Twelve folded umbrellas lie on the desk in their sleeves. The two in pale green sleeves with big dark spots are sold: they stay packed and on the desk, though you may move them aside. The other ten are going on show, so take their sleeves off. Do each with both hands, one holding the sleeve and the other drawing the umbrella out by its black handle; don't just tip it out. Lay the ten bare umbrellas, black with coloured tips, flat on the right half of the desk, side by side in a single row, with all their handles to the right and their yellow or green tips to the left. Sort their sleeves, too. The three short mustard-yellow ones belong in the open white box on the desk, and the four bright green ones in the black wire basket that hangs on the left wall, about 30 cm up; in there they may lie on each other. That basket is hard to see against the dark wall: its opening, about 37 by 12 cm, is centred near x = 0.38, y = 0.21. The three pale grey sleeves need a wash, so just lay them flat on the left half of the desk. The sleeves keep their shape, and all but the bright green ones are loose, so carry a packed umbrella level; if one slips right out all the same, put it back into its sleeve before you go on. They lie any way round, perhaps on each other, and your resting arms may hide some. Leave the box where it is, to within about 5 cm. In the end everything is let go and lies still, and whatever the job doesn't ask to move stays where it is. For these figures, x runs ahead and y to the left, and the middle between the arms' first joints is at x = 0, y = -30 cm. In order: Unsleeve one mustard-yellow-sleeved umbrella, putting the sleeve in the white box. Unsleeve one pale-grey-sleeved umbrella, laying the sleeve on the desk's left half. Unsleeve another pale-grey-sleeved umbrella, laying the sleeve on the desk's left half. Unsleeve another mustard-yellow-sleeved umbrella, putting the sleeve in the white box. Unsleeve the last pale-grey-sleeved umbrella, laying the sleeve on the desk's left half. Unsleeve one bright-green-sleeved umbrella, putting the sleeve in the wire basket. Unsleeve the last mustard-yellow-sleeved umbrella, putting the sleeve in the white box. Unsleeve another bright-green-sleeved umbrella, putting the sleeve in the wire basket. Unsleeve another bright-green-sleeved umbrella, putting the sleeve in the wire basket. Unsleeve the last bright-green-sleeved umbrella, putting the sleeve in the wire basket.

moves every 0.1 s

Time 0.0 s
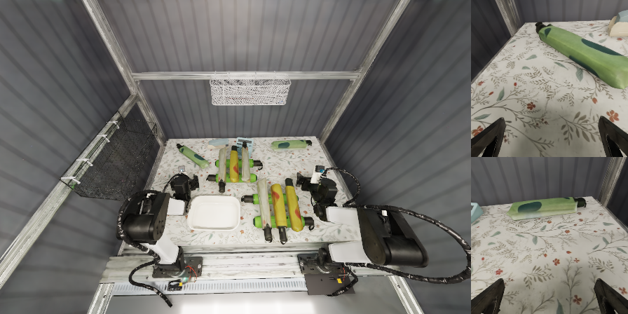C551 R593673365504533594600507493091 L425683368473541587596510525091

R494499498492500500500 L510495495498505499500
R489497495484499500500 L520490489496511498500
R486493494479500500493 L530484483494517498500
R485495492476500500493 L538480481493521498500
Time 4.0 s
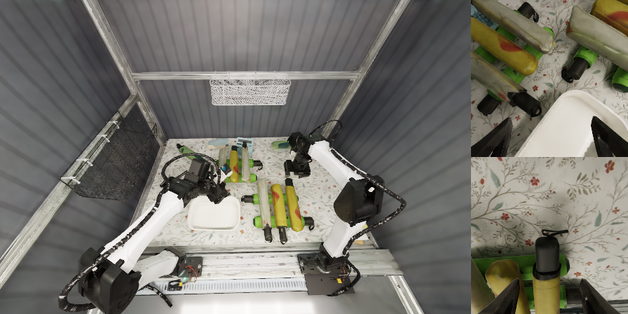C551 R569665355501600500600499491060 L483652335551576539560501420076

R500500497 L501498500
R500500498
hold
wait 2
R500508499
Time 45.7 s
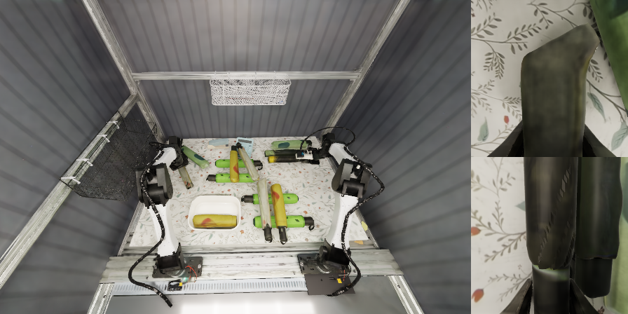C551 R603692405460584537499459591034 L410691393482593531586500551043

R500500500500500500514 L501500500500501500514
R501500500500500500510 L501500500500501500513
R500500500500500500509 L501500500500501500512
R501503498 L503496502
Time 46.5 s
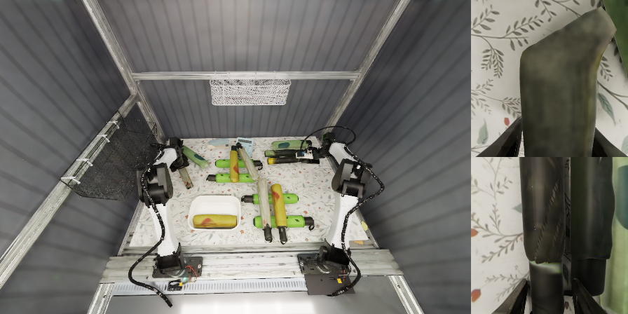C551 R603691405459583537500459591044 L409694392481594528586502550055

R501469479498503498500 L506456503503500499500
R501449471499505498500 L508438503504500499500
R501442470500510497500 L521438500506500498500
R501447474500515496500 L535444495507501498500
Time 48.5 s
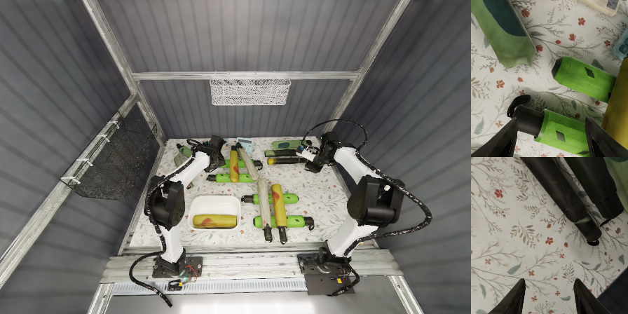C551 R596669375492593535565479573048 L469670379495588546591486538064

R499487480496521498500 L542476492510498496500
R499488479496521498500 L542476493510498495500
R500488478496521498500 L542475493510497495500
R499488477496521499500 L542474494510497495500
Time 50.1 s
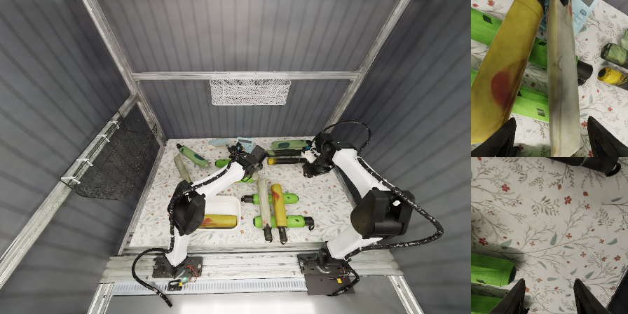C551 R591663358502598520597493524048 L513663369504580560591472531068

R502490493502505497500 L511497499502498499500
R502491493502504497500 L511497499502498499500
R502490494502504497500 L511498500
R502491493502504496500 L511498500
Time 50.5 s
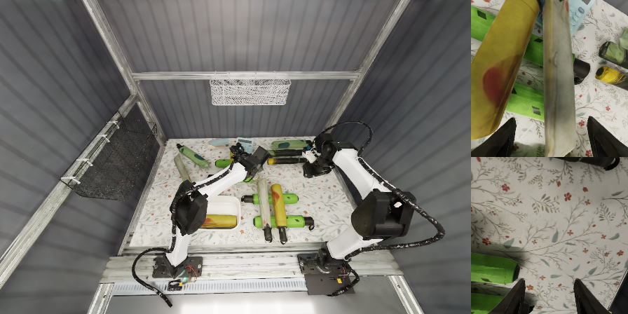C551 R590663357502598519598494520048 L515664369504580560590471532068

R503492494502502496500 L509497499
R503492496502501496500 L506496500
R504493496502501496500 L504495500
R504494497502500496500 L503495501
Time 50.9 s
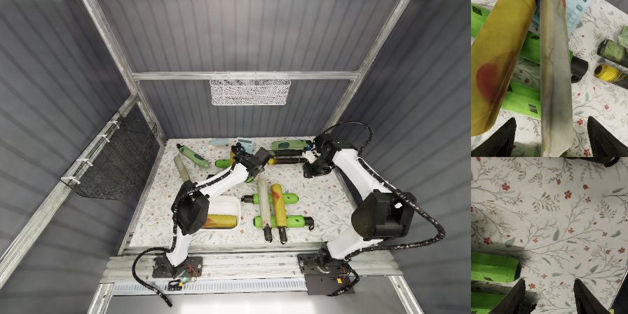C551 R590662356503598519598494519048 L516664368504580560590471532068

R504494497502500496500 L503495500
R503494498502500497500 L503495501
R502496499 L502496501
L502498500
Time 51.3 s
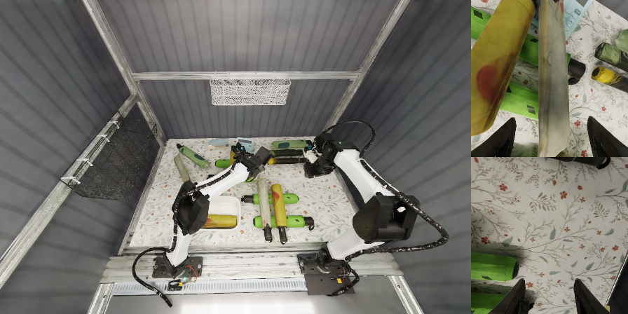C551 R591661355505598521598491518048 L517663369504579561590470533068

hold
hold
hold
hold
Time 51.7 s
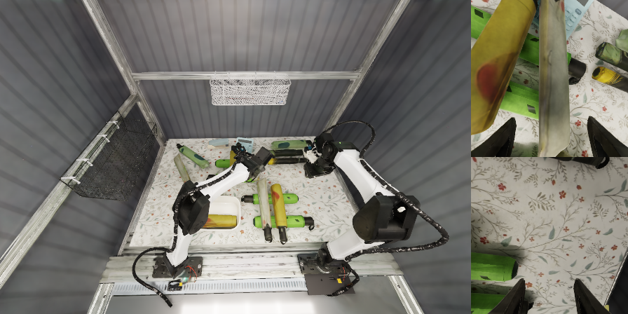C551 R591661355506598521598490518048 L517663369503579561590471533068

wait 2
L502505504
L503510508
L505521516
L506529523
L505522521
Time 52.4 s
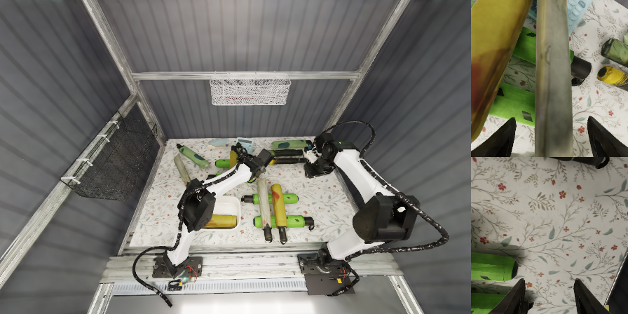C551 R591661355506598521598490518048 L518671372502580560590473534068

L502519523
L503514524502500497500
L505511522503501497500
L504511519502501497500
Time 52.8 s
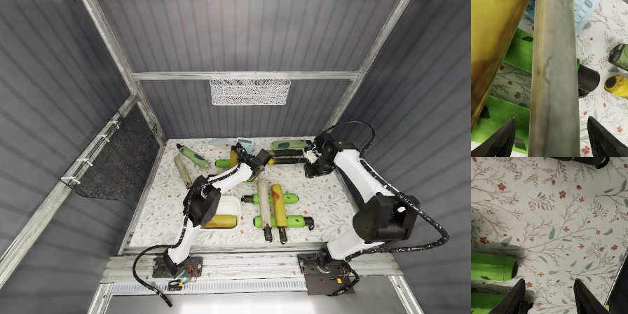C551 R591661355506598521598490518048 L518677377501579561589472535068

L503508512501502498500
L503504510501502498500
L503500508501502498485
L503499507501502498485
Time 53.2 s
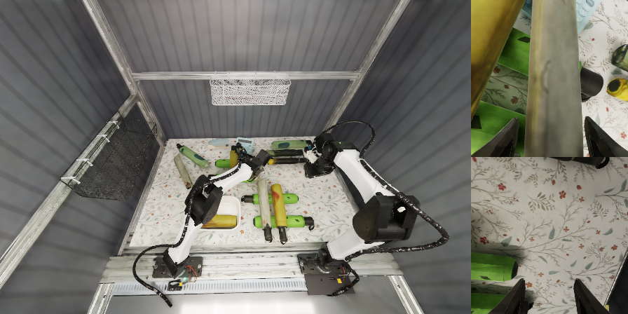C551 R591661355506598521598490518048 L519679379501579561589472535058

L502500506500502498492
L501500505
L501501504
L501501504
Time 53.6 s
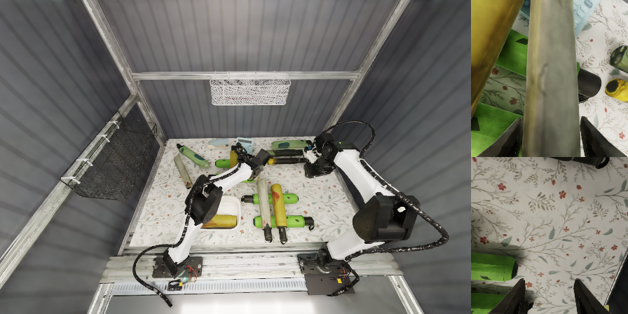C551 R591661355506598521598490518048 L519678379501579561589472535054

L501501503500502498460
L501501502500501499460
L501501501500501499460
L501501501500501499460
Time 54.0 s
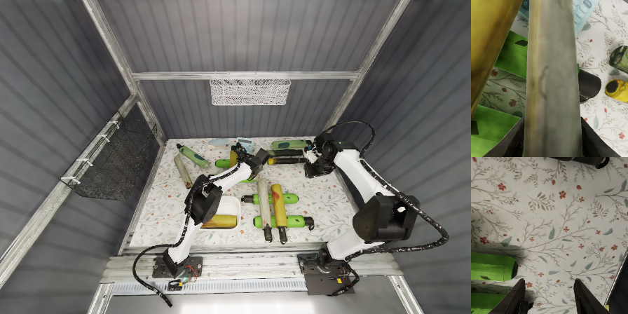C551 R591661355506598521598490518048 L519678380502579561590471534047

L501501501500501499460
L501501500500500499460
R498499494499505501500 L501492499
R497497489498511502500 L501484499
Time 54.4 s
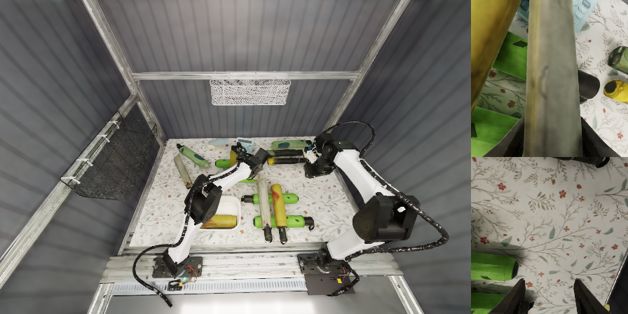C551 R591661355506598520598491517048 L519678380503579561590471533047

R495495485497514503500 L501469499
R495493483498516503500 L501455499
R496491484499515503500 L499447501
R497489484500516503505 L499442495504502501490
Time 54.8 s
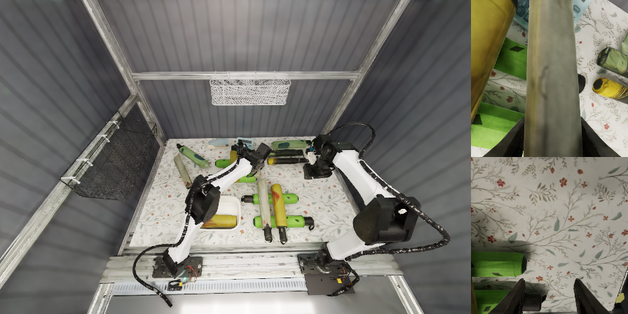C551 R589660351505598516600494504049 L521670380505580559590470533047

R497490483499516504505 L498444486503506503490
R497491485499515503500 L496450481502508504490
R495492482499517504500 L499451471503513503490
R494491481499518505500 L504448464505519502490
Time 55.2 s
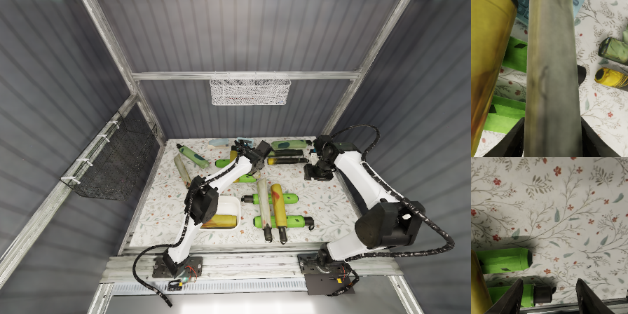C551 R588658347505599514599496490052 L519667375505584554594477526047

R494490479499520505500 L507450456507523501490
R494489478499521506500 L510456455508525500490
R493489478499522506500 L512463458508526500490
R493490477499522506500 L513468462508526500490
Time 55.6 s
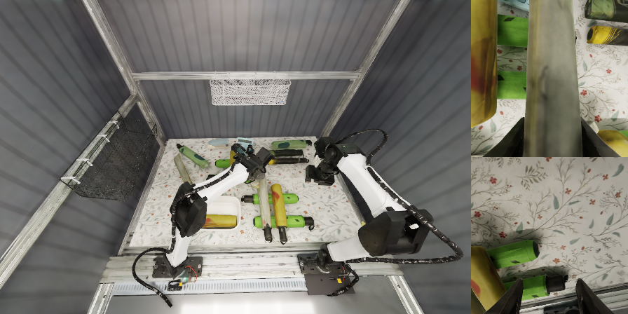C551 R587656341503599512596500472052 L521664359515586549598482501047

R492490477499522506500 L513468463509526499490
R492491477499522506500 L513467462509526498490
R493491477500522507500 L513466462510526498490
R493491478500522507500 L515464462510527497490
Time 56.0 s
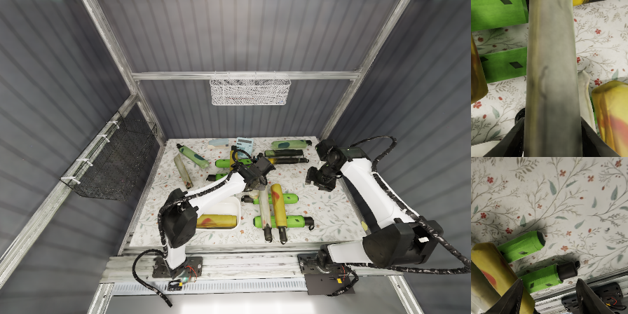C551 R584654335500599512588506453052 L523664346524587543596486475047

R493491478500522507500 L515466462510527497490
R492490479500522506500 L514468461510527497490
R492491478500522506500 L513470461510526497490
R493491478500522506500 L513472460509526497490
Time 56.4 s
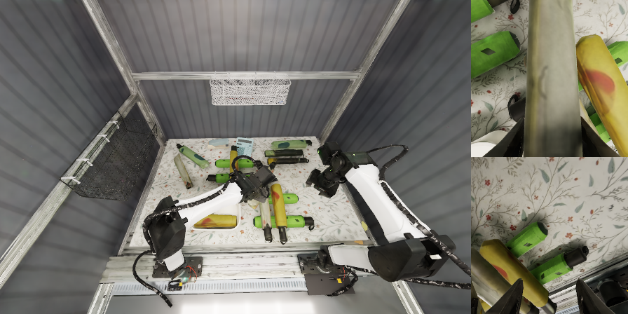C551 R582651329496599513577511437052 L525663332532587537586490450047

R494492478501523506505 L513472459509527496490
R494492478501523506505 L514472460509527495490
R494492478501523506500 L513472460510527495490
R494492479501522506500 L514473457509527495490
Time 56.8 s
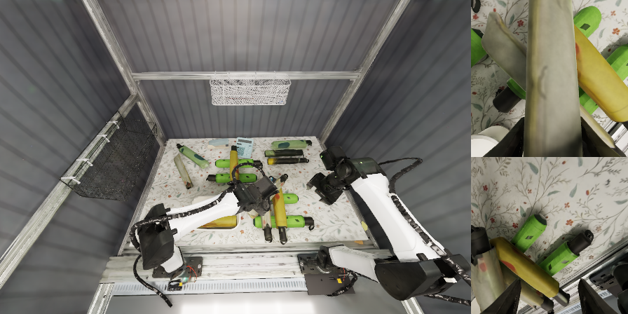C551 R579649323494599516562516423057 L527663319539587530570493428047

R494493480501521506500 L514475458508526495490
R495494482501519505500 L513475465508522494490
R496495485501517504500 L511474473508518493490
R498497490500512503500 L508474484507512493490
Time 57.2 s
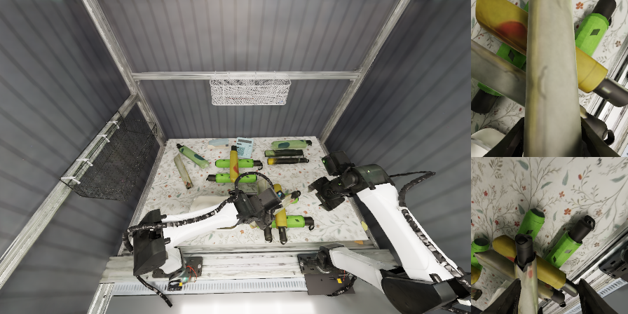C551 R577647318492598519548521415057 L529663307543588522551496414047

R499498492500511502500 L508473487506510492490
R500498493500509502500 L508473488506509492490
R499497493501508501500 L508474487506508492490
R500497493501507501500 L507474487506508492490
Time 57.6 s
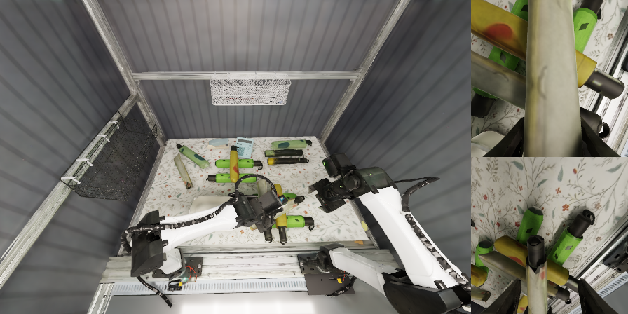C551 R577646316491598520541522411057 L530663304544587520544499410047

R500497494501507501500 L507475488505507491490
R501498494501507500500 L507475490505506491490
R501499494501506500500 L507474490504506491490
R501499495501506500500 L508473491504506491490
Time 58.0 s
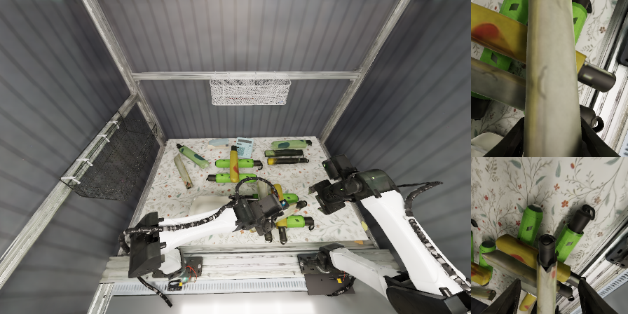C551 R576645314490597521536523410057 L530663302545588518538500408047

R503499497500505499500 L508473493504504491490
R503499498500504499500 L507474495504503491490
R504499499 L507474497504501491490
R504499499 L506474498504501491490
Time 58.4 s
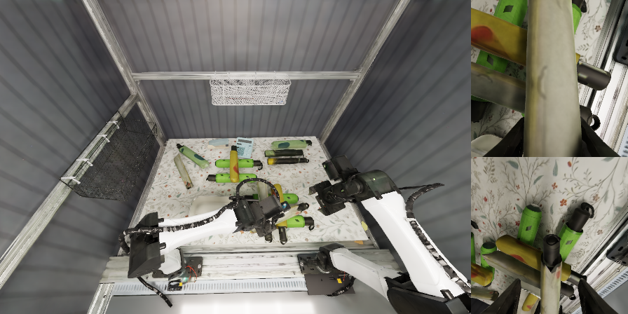C551 R576645314490597521534523409057 L530663301545588518536500407047

R504499500 L506474498503501491490
R503499500 L506474498503500491490
R503499500 L506476499503500491490
R503499500 L506483500502500493490
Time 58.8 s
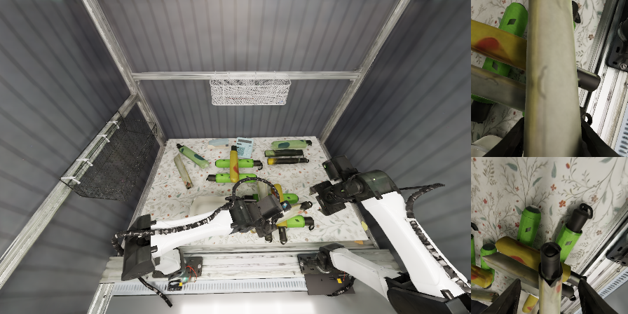C551 R576645314491597521533523408057 L531658300551584519535500406047

L504492501501499496490
L502500501
L500502501
L500502500
L500502500
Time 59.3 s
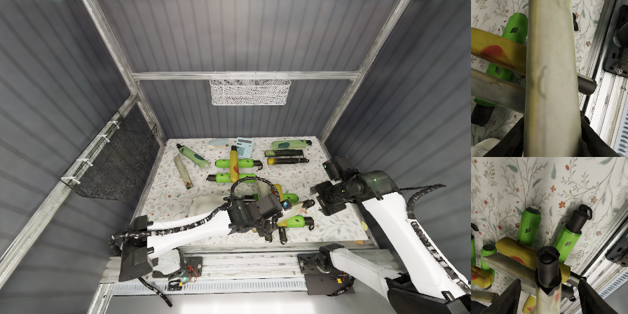C551 R576645314492597522533523408057 L532656300553583520535500406047

L500502500
L500502500
L500502500
L500502500
L500502500
L500502500
L500502500
L500502500
L500502500
L500502500
L500502500
hold
R498507501 L500502500
R498515501500501501500
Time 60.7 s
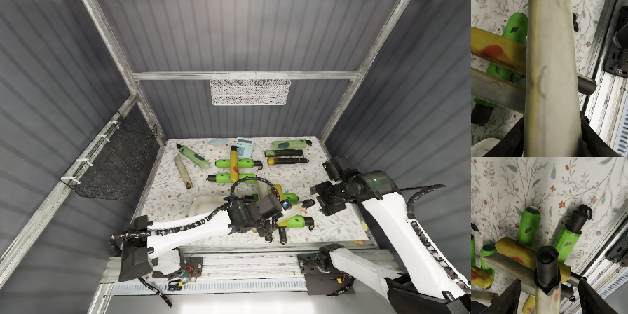C551 R576646313492597521533523408057 L532656300553583520536500407047

R496527501
R494534505
R493529508
R492522511503501502500
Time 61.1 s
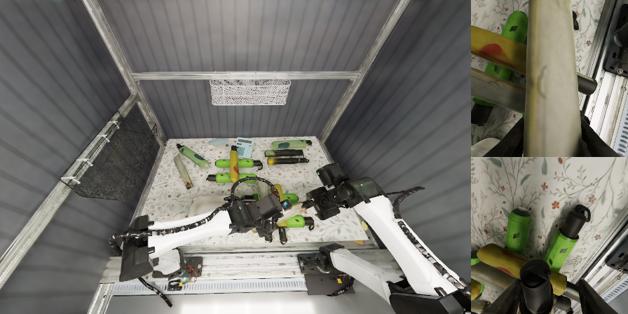C551 R576656313492598518533520408057 L532657300552583520536500407047

R494512511503501502500
R495509508503501502500
R496505505502501501484
R496504503501501501484
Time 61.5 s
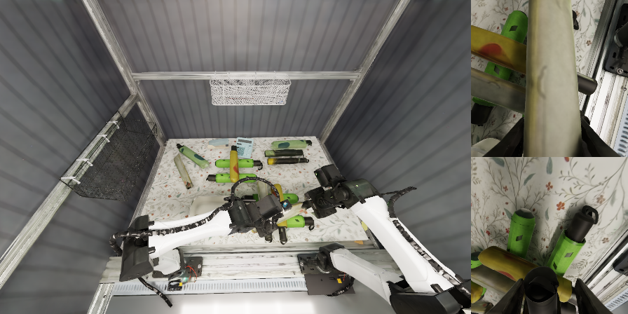C551 R575658315492598521532522408046 L532657300552583519536499407047

R497502502501501501491
R498503501
R498503501
R498503500
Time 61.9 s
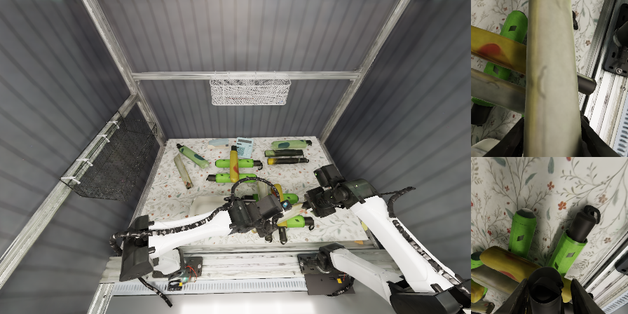C551 R575659315491597521532523408042 L532657300552583519535499406047

R498502500500500501460
R499501500500500500460
R500501499499500500468
R500501498499500500468
R500501498499500500468
R505501500 L497499499
R510501502 L494499498
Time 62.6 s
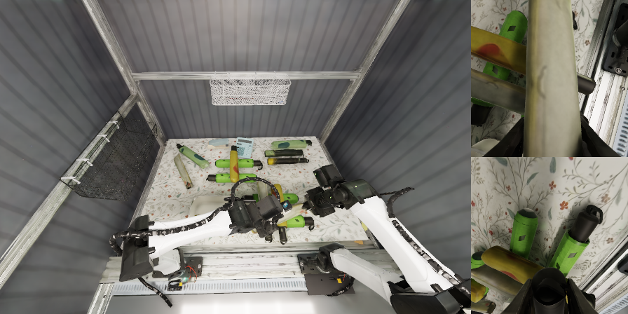C551 R575659315491597522531524408033 L532657299552583519535499406047

R521501506 L486499495
R529501510 L478499492
R536501514 L466498488
R539500517500497500490 L459499486
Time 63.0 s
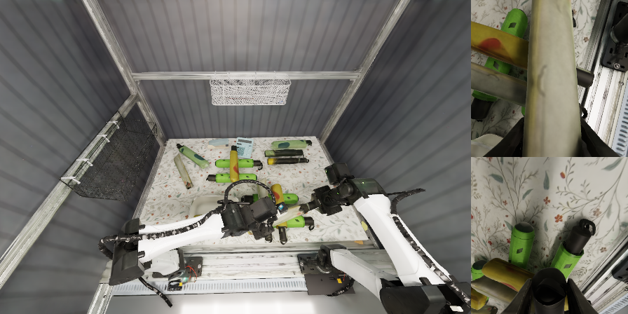C551 R584660317490598519529521406033 L527657297554582520534500406047

R531497516502496499490 L465500488
R533494519504496499490 L462502487499500503490
R536492521505496499490 L459503485499500503490
R533492520505496499490 L462505487498500504490
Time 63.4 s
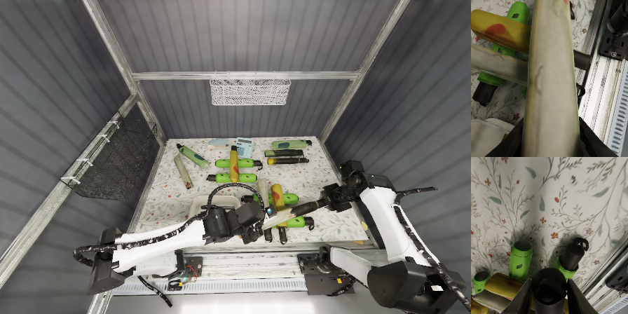C551 R594661320490598517527519406033 L518655294557580521534500406044

R533492522505495499490 L458507485498500505490
R536492523506495498490 L454509483497500506490
R533492522506495498490 L457511484497500506490
R529487521506495499490 L453513488497496507490
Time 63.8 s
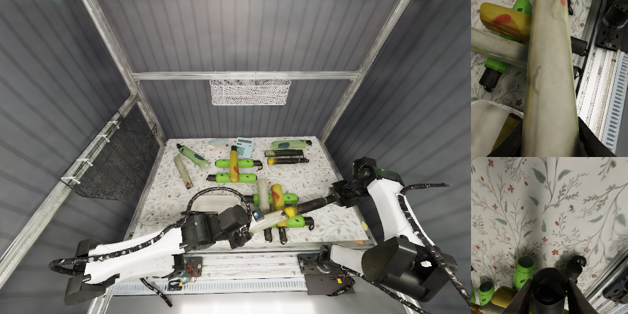C551 R605661324492598517528519406033 L508652291560577522535500406043

R524481521506495499490 L449519493496493509490
R522478519505496500490 L445525495495491511490
R515485525503498501490 L444526505495486511490
R508493531501500502490 L446526513495481510490
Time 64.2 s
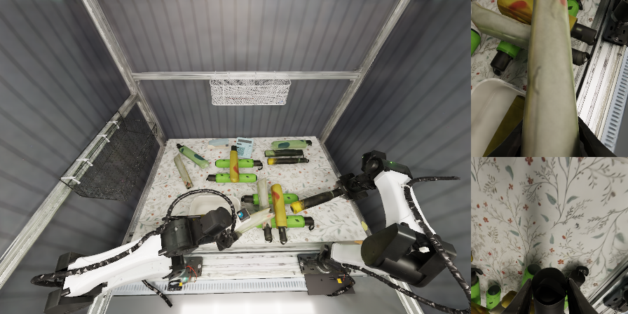C551 R612658330494598520529521407033 L497652292558576528544499410043

R503497526501501503490 L456527511494484511490
R499500531501503502490 L457527513494482511490
R496501536502505501490 L456526515494481510490
R496499533503504501490 L461525511494484509490
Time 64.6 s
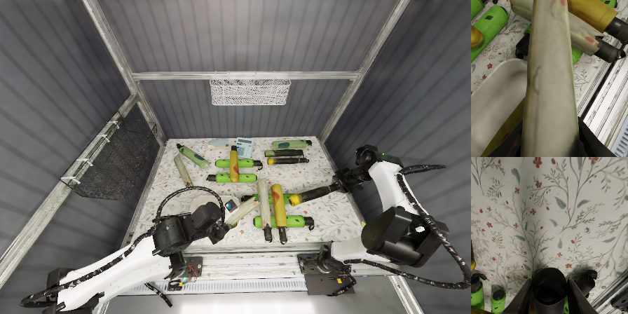C551 R612660338493598517528518406033 L487655299551577538560499420043

R497501536503506501490 L459525511494483508490
R498502538503507501490 L458525512493481508490
R498499533503506501490 L463524508493484508490
R497502536503506501490 L462524508493483508490
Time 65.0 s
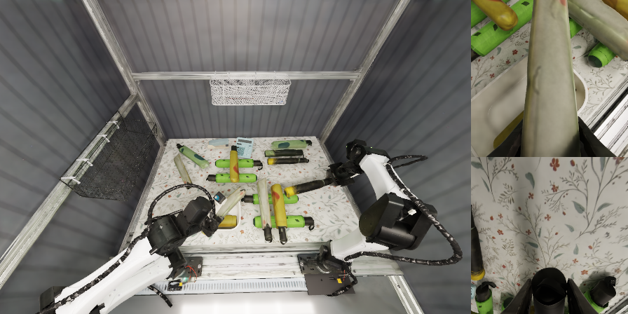C551 R611663347494599516524517404033 L479656306543577546574499433043

R498502538503507501490 L460524510493482507490
R498499533503506501490 L464524507493485507490
R497502536503506501490 L464523508492484506490
R497502538503507501490 L464522509492483505490
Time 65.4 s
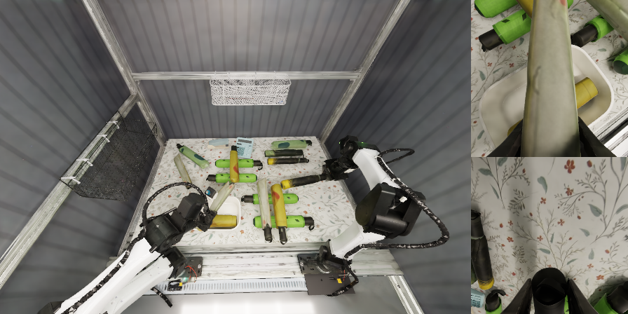C551 R610665356495599516519516403033 L469658312533578553585499448043

R497500532503506501490 L469521506493485505490
R496503534502506501490 L469522507493485504490
R496503535502506501490 L467522509493484504490
R497500530502505501490 L471520508493486503490
